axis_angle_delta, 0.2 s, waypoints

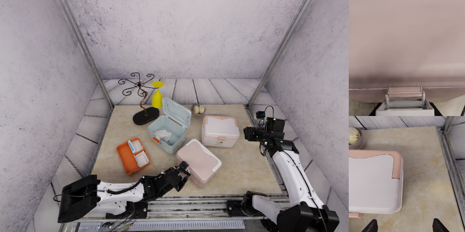R 329 -351 245, 76 -5 -65, -7 -100 0, 61. L 153 11 117, 56 -66 -50, -76 -65 -1, 43. Camera -121 75 900, 65 -2 -76, -2 -100 1

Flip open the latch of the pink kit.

right position: 0.0 0.0 0.0; rotation: -0.08 -0.92 0.38 0.1; gripper: 6.2
left position: 0.2 -0.8 2.6; rotation: -0.83 -0.55 0.06 16.8; gripper: 3.9
